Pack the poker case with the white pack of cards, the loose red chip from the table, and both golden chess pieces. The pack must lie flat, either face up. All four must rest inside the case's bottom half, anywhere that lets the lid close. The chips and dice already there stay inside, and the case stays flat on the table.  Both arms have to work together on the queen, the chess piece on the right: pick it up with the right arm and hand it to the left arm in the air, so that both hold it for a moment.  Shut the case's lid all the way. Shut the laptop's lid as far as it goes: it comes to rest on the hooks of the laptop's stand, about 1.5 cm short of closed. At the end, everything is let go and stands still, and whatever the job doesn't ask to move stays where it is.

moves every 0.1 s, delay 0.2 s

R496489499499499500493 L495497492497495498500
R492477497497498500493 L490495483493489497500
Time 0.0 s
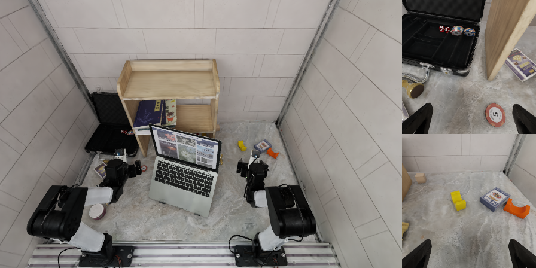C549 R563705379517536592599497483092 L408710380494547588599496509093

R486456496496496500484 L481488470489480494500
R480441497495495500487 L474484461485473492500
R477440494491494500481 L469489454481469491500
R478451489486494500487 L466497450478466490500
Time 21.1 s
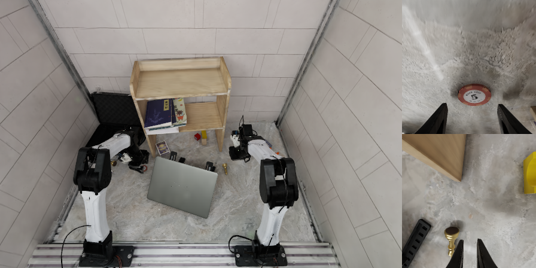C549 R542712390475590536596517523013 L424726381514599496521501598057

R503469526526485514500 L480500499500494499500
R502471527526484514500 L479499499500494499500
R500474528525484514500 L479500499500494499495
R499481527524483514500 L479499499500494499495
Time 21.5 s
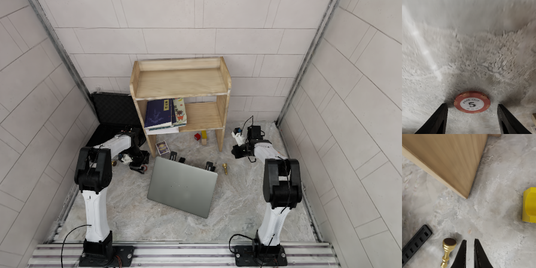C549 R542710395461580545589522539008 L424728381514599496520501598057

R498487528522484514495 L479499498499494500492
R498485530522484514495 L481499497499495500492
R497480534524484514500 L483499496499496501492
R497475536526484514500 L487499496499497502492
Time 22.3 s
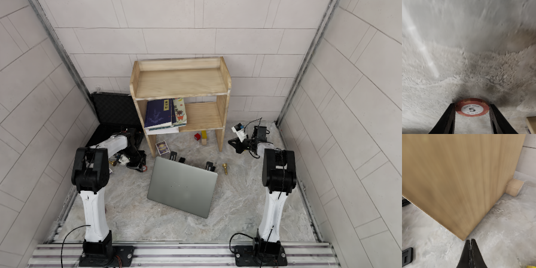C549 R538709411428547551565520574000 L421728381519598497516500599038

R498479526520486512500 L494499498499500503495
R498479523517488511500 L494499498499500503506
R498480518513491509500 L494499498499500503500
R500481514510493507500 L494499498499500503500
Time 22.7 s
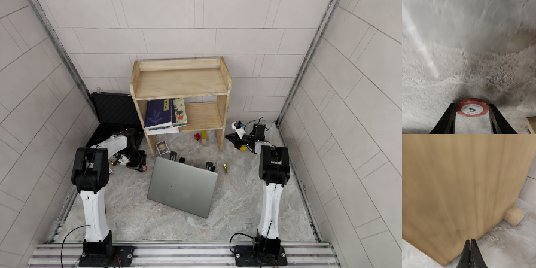C549 R535708422415526545548509587000 L421728381518598497516500599038

R500484510506496505500 L495499498
R498486507503498504500 L496499498
R498488506501499503500 L496499499
R498489506 L496499499
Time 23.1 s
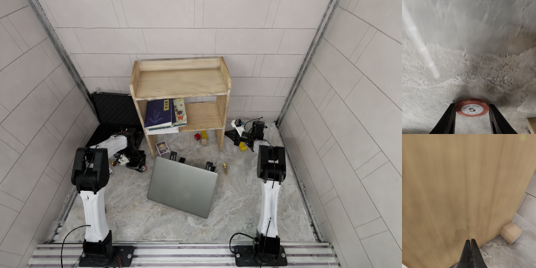C549 R533707427410518541542502591000 L421728381518598497516500599038

R500491507 L496499499
R501493507 L497499499
R503493507500502502500 L497499499
R506493506500502502500 L497499499
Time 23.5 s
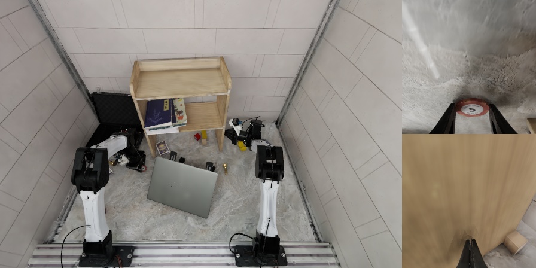C549 R530706428409517539540501592000 L420728381517598497516500599038

R507493506500503502500 L498500500
R507493505499503502500 L499500500
R507493505499503502500
R507493504
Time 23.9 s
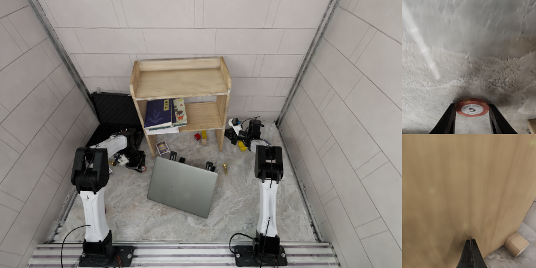C549 R529706428409516539540501592000 L420728381516599496516501599038

R507494504
R507496503
R506497503
R504498502
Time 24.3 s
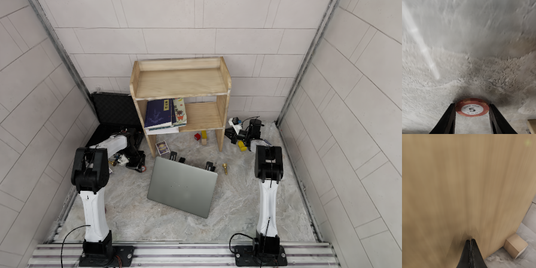C549 R529705429409515539540503592000 L420728381516599496516501599038

R504498502
R504498501
R503498501
hold
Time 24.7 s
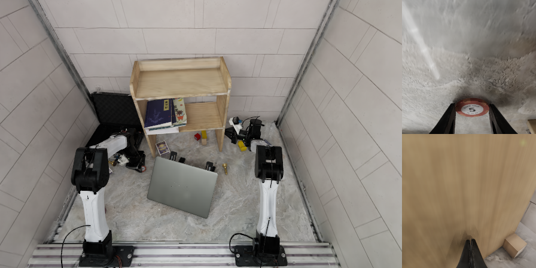C549 R529704429409515540541503591000 L420728381516599496516501599038

hold
hold
R499498500
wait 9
R498499499 L496485500
R496499499 L492471500
R496499499 L493467501
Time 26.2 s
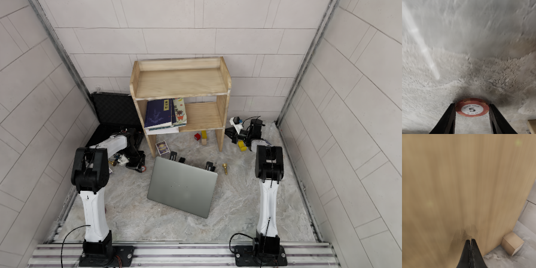C549 R530704429410515541542503591000 L420728381516599496516501599038

R495499499 L488461510507500498500
R494499499 L484459515512500498500
R492499498 L478458518515500498500
R491499498 L475460527518500499500
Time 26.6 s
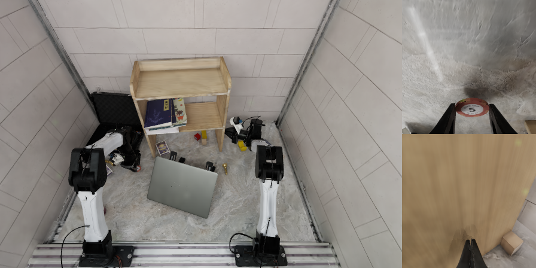C549 R531704429410515541542503591000 L413723379511599493513505599038

R490499497 L476464534520501499500
R491498497 L478466540522502500500
R493499497 L489471535519503499500
R492499496 L499474544520503499500
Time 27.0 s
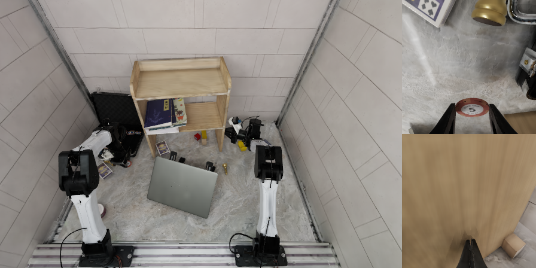C549 R529704430410515541542503591000 L402716383508600503510496599038

R490499494 L507476555521502499500
R489499493 L510478563522502499500
R486498492 L511491566518501499500
R484496491 L514506563513502498500
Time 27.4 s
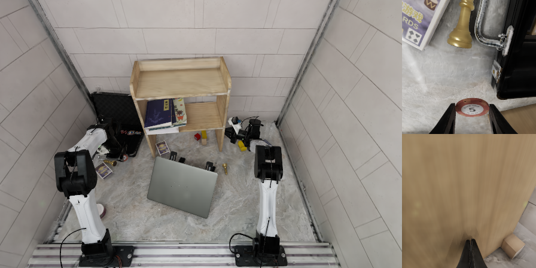C549 R529705430411515542543502590000 L397712391505599514509485598038

R483494491 L517511552509502497500
R481493489501497501500 L517515546508502496500
R478493488500496501500 L515513543508502496500
R478493488500495501500 L514507538508502496500
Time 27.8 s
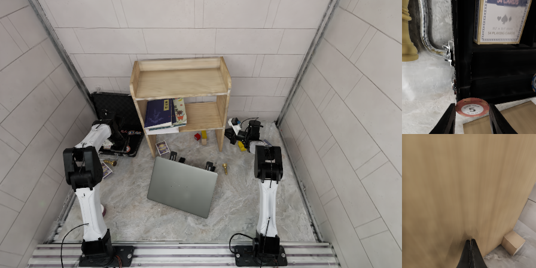C549 R529706429412516544545502589000 L396715405503598522509478597038

R475493486500495501500 L515511529507502496500
R473493485500494501500 L516513520507503495500
R473493485500494501500 L516510518507503495500
R470493483500493502500 L517507517507503495500
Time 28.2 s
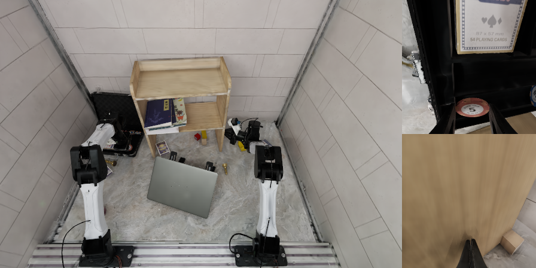C549 R529706429413516546547502588000 L396720411502597523509477597038

R467493482500492502500 L516504516506503495500
R464493480500492502500 L517503514505503495500
R462493479500491502500 L517504513505503495500
R459493477500490503500 L517503513505503495500
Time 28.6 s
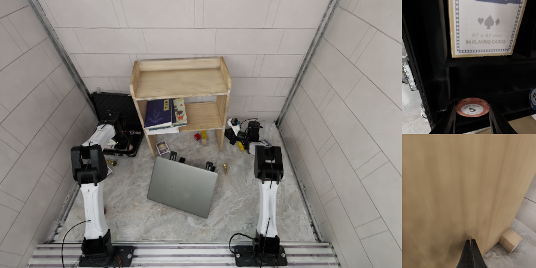C549 R529706429414517549550501587000 L396721412502597524509475597038

R457493476500489503500 L517503513505503495500
R456493476500488503500 L516503511504503495500
R454493474499487503500 L512502508503502496500
R452493473499486503500 L506500505502501497500
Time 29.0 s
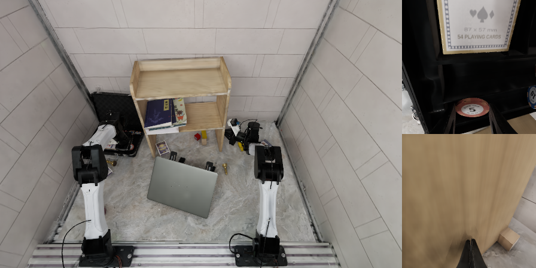C549 R529706429416517552553501585000 L398722414504596527510473596038

R451493473499486503500 L502498502
R451493473500485503500 L502499501
R451493473500484503500 L502499500
R451493473500484503500 L502499500
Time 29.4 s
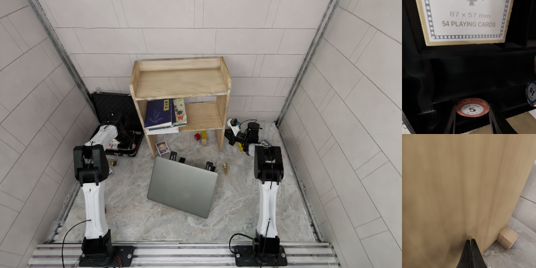C549 R529706429417518554555501584000 L400722415505596528510471595038

R451493473499484503500
R451493473499484503500 L502499499
R451493473499484503500
R452493473499484503500
R451493473499484503500
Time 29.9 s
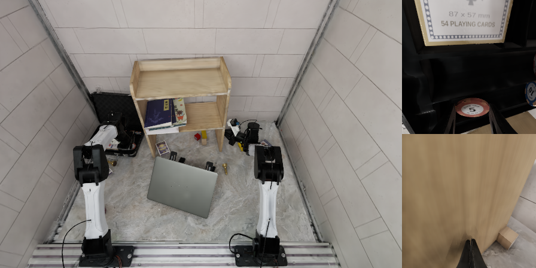C549 R529706429418518554555501584000 L400722415506596529510471595038

R451493473499484503500
R452493473499484503500
R452493473499484503500
R449493471499483503500 L501500499500500500514
R446493469499481504500 L501499499500500500513
R444494468499480504500 L499499499500500501508
R442494466499479504500 L495497501500499503500
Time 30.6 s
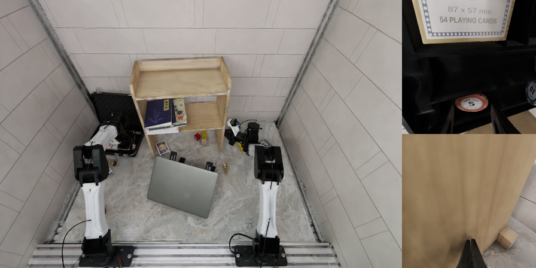C549 R529706429418518554555501584000 L401723415509596528510471595046

R439494464499479504500 L493485501500499504500
R437494463499478504500 L493472501500499504500
R437494463499478504500 L493473502501499503500
R438494463499478504500 L494479503502499503500
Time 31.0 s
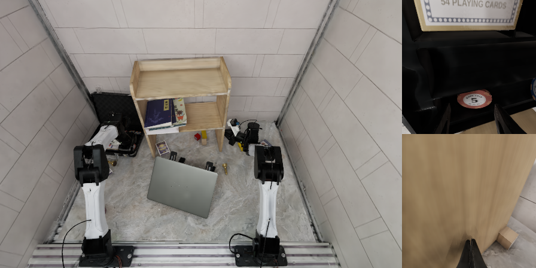C549 R529706429418518554555500584000 L402722415510596527510472595050

R437494462499477504500 L491478492498500506500
R437494461498476504500 L487468486497501509500
R439495461498477504500 L488467489498501508500
R438495460498476505500 L483465482498504513500
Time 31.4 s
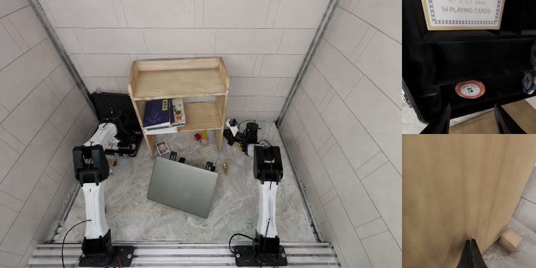C549 R527706429417517553554500584000 L401718414509596526510474596050

R439495460498476505500 L485470486499504511500
R440495461498477504500 L487475489500503509500
R439495460498476505500 L484477481497504512500
R440496460498476505500 L486483483497504511500
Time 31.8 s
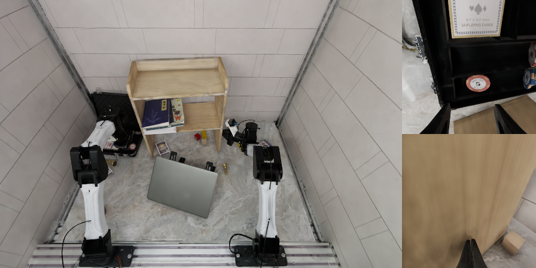C549 R526706429417517552553500585000 L399713410503597522514478596050

R441496460498476504500 L487483484498503510500
R440496459498476504500 L483482478497505513500
R440496459498476504500 L485484481497504511500
R439496458497475505500 L480483473495506515500
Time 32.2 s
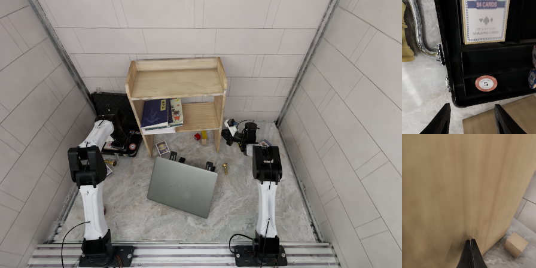C549 R525705428416517551552500585000 L396711406497598519518482597050

R439497458497475505500 L483484482498505513500
R440497459498476505500 L486486486498503511500
R441497459498476504500 L489485496501502508500
R441497458498476505500 L485489488498504511500
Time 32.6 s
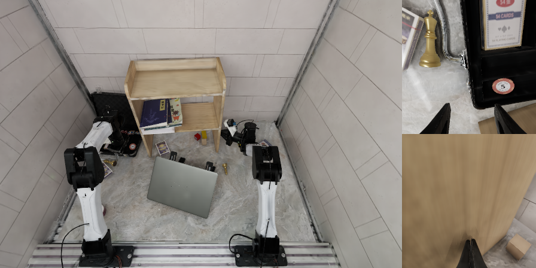C549 R524705428415517551551500586000 L393710399489598514523489597050

R440497458497475505500 L481491479496505513500
R441497458497476504500 L483491481497504512500
R441497458497475504500 L483488484499504512500
R442498458497476504500 L485486494501504510500
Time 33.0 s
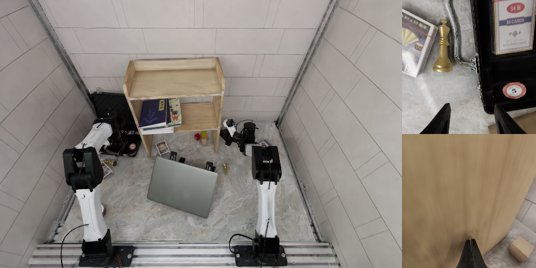C549 R523705428415517550550500586000 L391711395484598510526495596050

R442498458497476505500 L487487495501503509500
R442498458497476505500 L487490495501503508500
R442498458497476504500 L487494492501502508500
R442498458497476504500 L487495490501502508500
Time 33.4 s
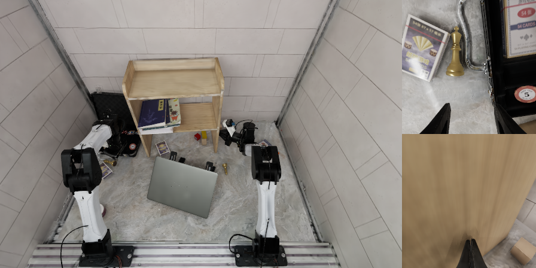C549 R522705427414516549550500587000 L389712392479597508529498596050

R443498458497476504500 L487494493502502508500
R443498458497476504500 L487492496502502507500
R443498457497476504500 L487491498502502507500
R442498457497476505500 L488492497502502507500
